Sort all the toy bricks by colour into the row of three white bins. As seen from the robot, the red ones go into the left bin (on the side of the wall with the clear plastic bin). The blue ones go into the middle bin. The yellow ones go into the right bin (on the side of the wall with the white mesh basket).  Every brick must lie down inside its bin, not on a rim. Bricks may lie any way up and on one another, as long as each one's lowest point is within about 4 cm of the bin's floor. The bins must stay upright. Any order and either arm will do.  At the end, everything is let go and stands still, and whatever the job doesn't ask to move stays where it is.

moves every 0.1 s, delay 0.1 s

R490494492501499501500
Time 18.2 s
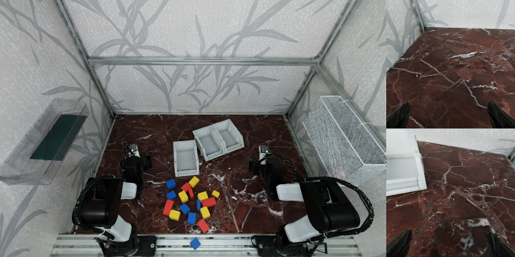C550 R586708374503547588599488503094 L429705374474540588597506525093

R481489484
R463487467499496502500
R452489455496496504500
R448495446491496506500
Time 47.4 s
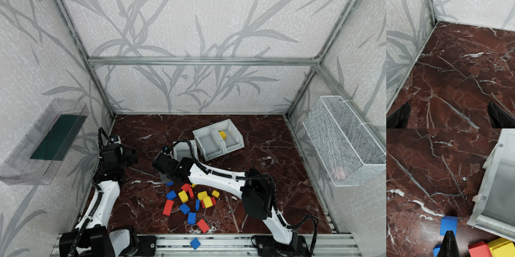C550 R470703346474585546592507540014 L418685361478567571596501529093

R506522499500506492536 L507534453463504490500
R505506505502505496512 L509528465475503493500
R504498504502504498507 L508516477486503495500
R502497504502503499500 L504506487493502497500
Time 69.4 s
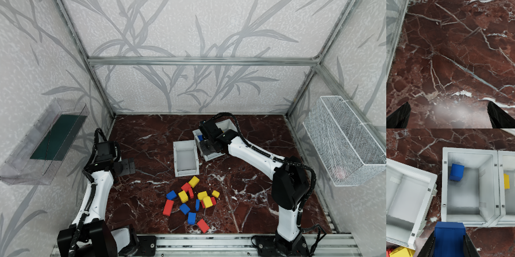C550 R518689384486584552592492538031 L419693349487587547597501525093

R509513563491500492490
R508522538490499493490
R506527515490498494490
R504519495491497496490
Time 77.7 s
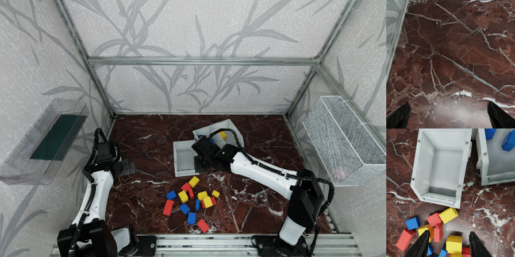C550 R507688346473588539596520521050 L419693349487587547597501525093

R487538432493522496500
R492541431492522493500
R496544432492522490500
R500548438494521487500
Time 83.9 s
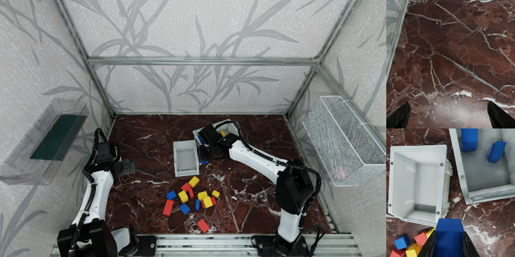C550 R514692371474589536596520519031 L419693349487587547597501525093

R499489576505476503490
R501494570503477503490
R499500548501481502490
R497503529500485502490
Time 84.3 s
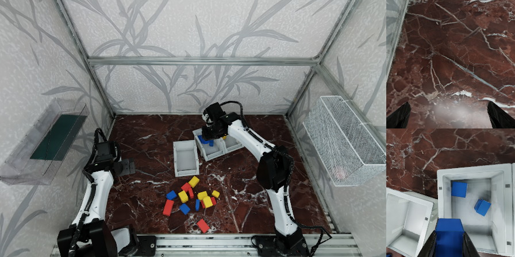C550 R517694401466588533590521537031 L419693349487587547597501525093

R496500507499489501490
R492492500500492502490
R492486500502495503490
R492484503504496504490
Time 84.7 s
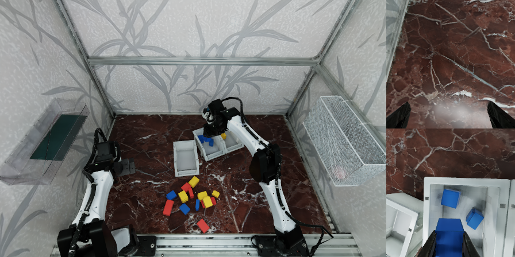C550 R518698403466590527588521542031 L419693349487587547597501525093

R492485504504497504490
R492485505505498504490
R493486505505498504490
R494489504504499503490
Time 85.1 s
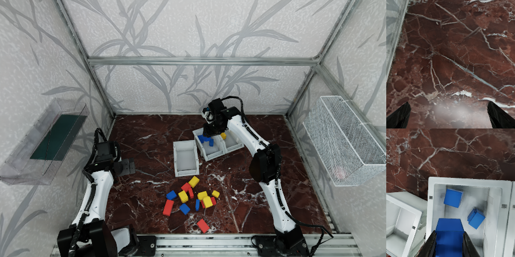C550 R517696402464590526587522544031 L419693349487587547597501525093

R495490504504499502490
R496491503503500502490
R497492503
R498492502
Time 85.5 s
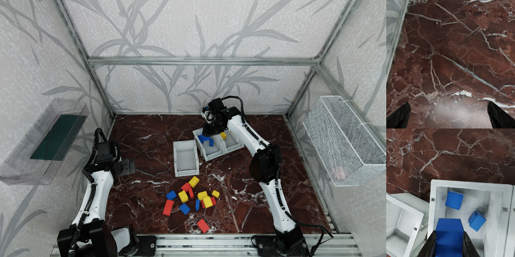C550 R517696403463589527587523544031 L419693349487587547597501525093

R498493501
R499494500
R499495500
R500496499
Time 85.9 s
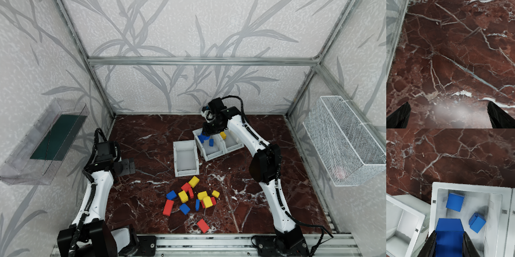C550 R516695404462588528586523545031 L419693349487587547597501525093

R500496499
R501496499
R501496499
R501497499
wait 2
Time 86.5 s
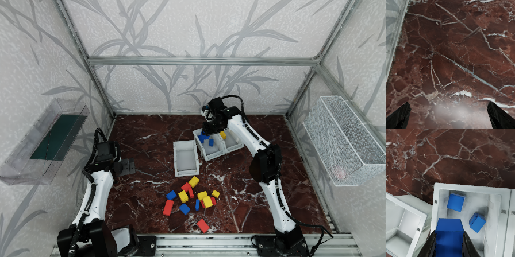C550 R516694404461588529586523545031 L419693349487587547597501525093

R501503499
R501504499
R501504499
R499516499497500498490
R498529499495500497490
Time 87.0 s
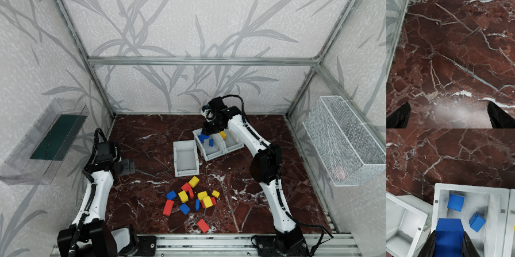C550 R516693404461588529586523545031 L419693349487587547597501525093

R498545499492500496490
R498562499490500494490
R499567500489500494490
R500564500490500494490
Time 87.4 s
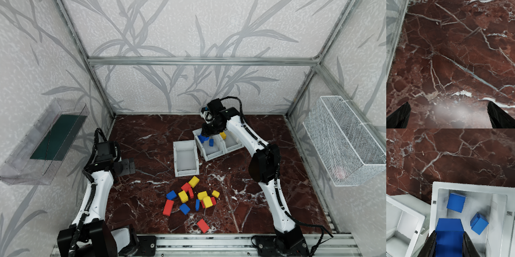C550 R515699403463589526586523545031 L419693349487587547597501525093

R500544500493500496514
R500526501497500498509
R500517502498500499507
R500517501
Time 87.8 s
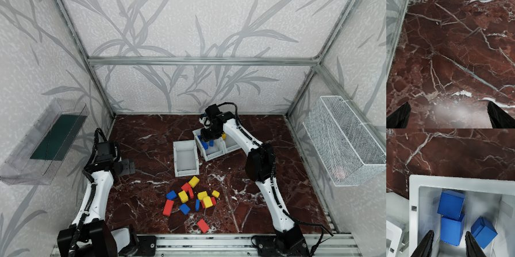C550 R515708403465591522587523544040 L419693349487587547597501525093

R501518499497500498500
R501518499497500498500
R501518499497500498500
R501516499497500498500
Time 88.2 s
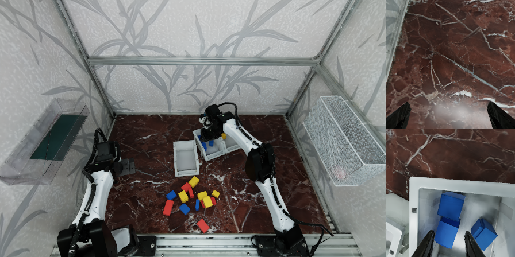C550 R515710403465592521587523543039 L419693349487587547597501525093

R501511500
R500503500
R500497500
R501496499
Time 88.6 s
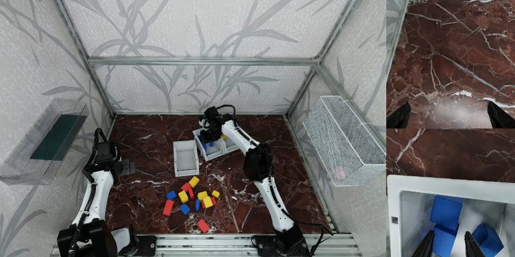C550 R515714403466592519587523543039 L419693349487587547597501525093

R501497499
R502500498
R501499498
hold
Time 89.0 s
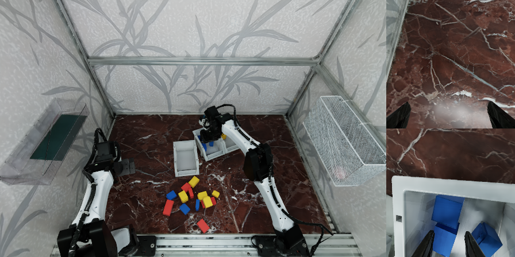C550 R515713403466592519587523543039 L419693349487587547597501525093

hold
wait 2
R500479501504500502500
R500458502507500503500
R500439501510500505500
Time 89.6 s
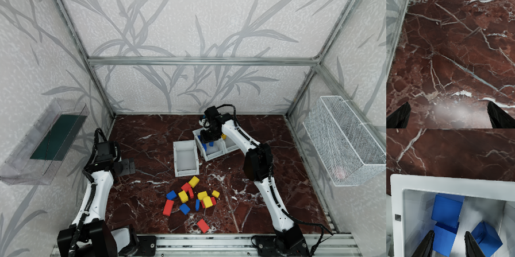C550 R516713403467592519587523543039 L419693349487587547597501525093

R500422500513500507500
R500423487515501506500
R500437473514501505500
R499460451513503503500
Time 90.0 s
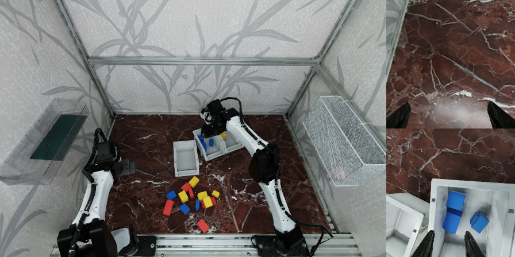C550 R516696400463589527587522545039 L419693349487587547597501525093

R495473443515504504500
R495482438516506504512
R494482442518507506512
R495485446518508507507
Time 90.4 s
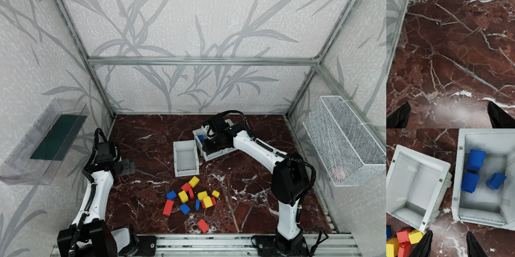C550 R517692371466588533587516547050 L419693349487587547597501525093

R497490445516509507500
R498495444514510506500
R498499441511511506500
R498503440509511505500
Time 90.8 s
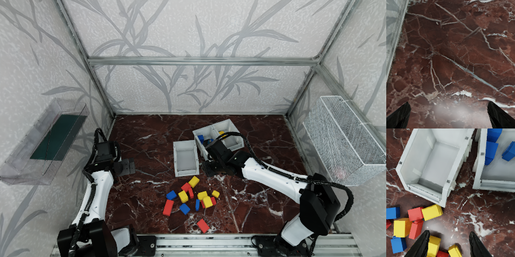C550 R517693350466585541588513546050 L419693349487587547597501525093

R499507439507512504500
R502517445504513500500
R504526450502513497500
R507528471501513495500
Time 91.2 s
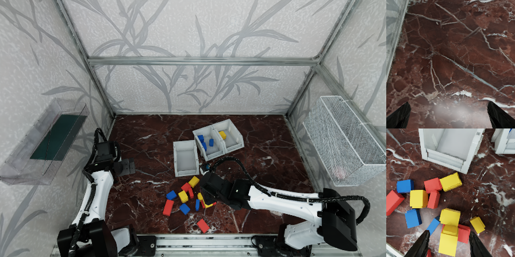C550 R514698323468584545589510545050 L419693349487587547597501525093

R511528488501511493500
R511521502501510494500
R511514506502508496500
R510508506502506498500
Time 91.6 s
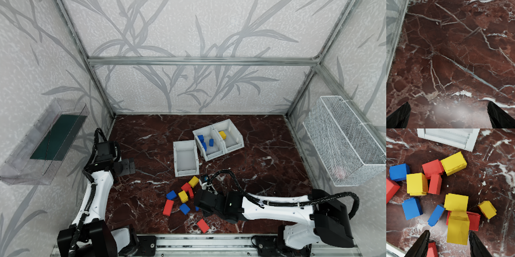C550 R515704319474585546592507540050 L419693349487587547597501525093

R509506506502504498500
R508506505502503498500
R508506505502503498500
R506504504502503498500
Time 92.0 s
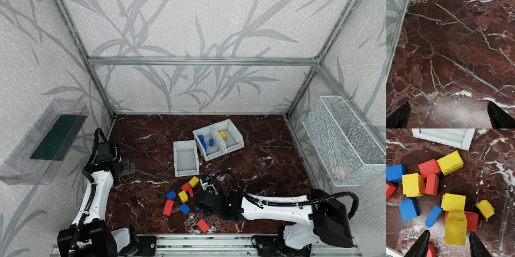C550 R516704319476585546592505538050 L419693349487587547597501525093

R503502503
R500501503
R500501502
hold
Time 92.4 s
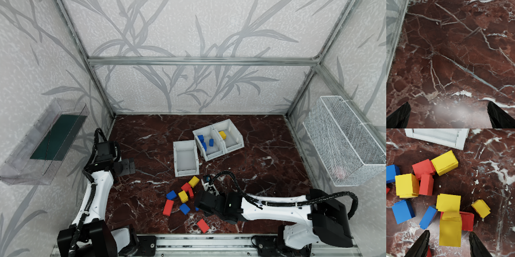C550 R517705320478585548593503536050 L419693349487587547597501525093

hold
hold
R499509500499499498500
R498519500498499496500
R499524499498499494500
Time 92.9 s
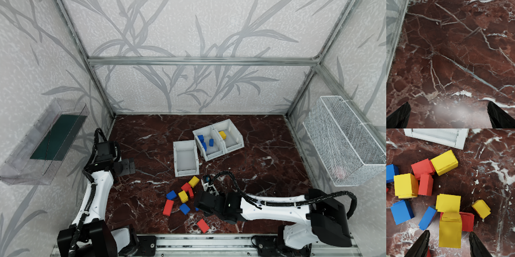C550 R517707320479585548593503536050 L419693349487587547597501525093

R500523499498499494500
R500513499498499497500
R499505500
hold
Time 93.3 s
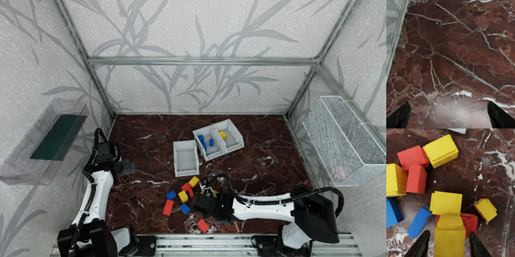C550 R517713320484587547593498536050 L419693349487587547597501525093

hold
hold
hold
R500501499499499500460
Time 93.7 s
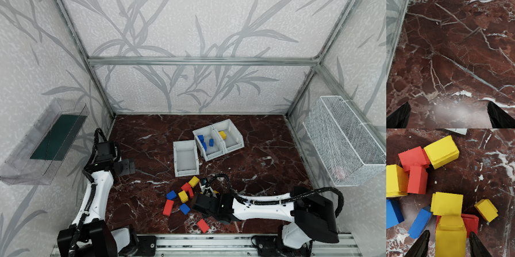C550 R517713320484587547593498536050 L419693349487587547597501525093

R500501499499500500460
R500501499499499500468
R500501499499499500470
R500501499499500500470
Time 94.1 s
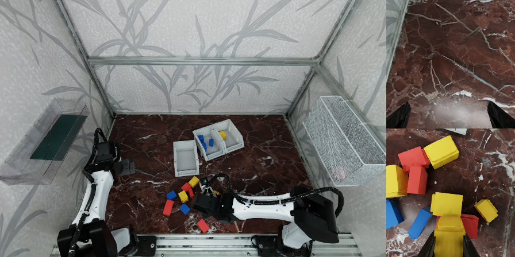C550 R517713320484587547593498536031 L419693349487587547597501525093

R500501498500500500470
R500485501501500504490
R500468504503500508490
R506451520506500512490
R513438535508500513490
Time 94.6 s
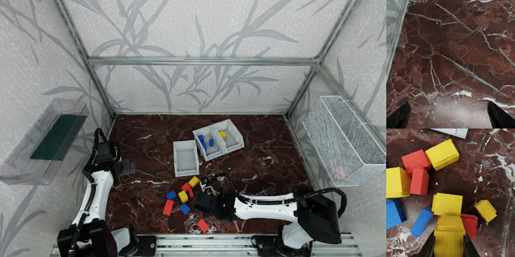C550 R517710321480586547593502536031 L419693349487587547597501525093

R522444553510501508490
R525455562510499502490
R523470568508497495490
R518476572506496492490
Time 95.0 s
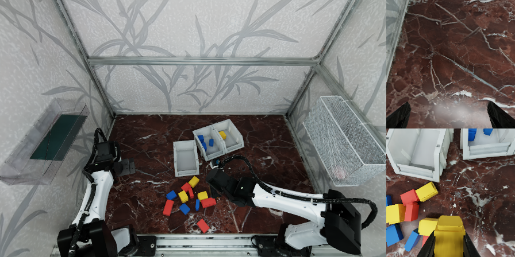C550 R527695341478580556595505530032 L419693349487587547597501525093

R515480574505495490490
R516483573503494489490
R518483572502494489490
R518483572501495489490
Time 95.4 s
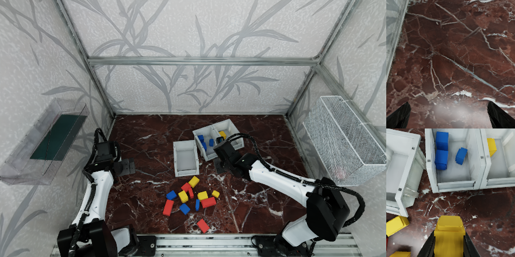C550 R534693363487581557596496529032 L419693349487587547597501525093

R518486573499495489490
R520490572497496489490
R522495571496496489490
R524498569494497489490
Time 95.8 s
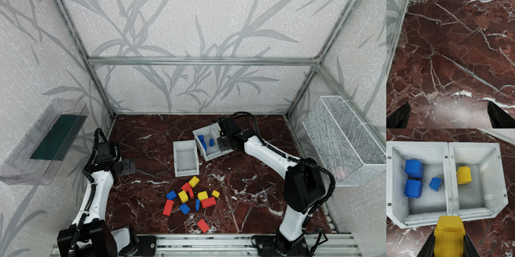C550 R541690390495583556595486529032 L419693349487587547597501525093

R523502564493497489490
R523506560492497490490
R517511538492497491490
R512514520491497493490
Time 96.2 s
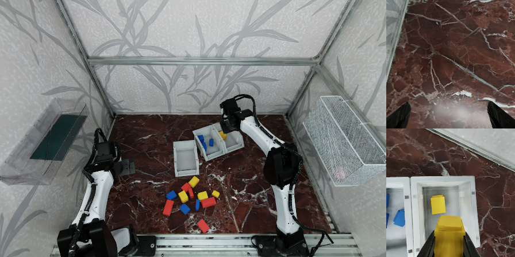C550 R549693417504585553593478529032 L419693349487587547597501525093

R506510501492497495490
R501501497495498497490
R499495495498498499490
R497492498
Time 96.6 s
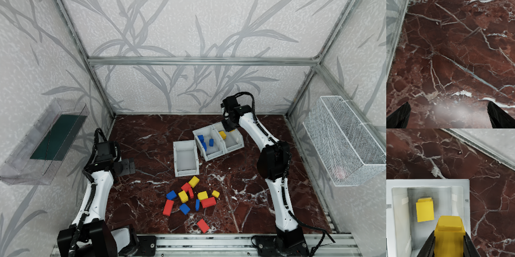C550 R552697418507588546592476532032 L419693349487587547597501525093

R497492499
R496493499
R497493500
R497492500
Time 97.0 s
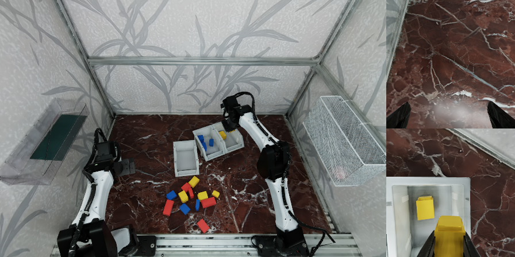C550 R552698417507589545591476533032 L419693349487587547597501525093

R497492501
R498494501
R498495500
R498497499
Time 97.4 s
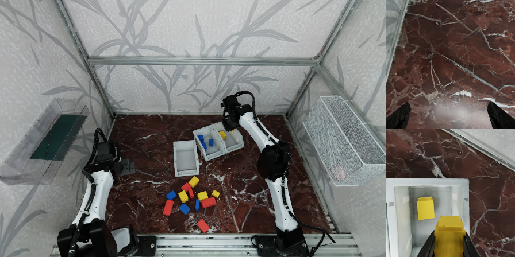C550 R552696418507588546591476533032 L419693349487587547597501525093

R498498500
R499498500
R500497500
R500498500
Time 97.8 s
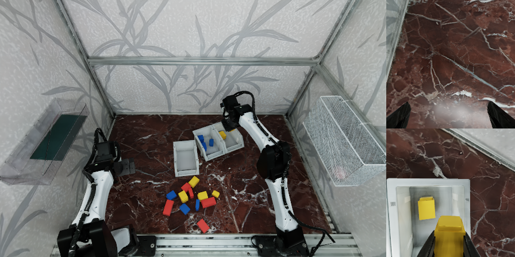C550 R552696417506588546591476533032 L419693349487587547597501525093

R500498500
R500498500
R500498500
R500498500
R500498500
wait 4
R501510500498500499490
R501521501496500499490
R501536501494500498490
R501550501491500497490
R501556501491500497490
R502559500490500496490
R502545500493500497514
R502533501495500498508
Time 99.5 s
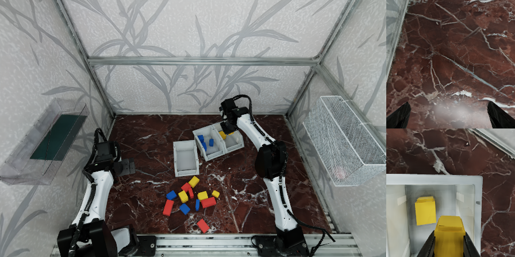C550 R552704417508590542591476534032 L419693349487587547597501525093

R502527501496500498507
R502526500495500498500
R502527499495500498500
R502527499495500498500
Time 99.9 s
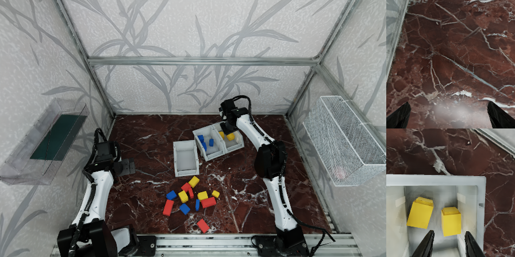C550 R551706418508590542591476534040 L419693349487587547597501525093

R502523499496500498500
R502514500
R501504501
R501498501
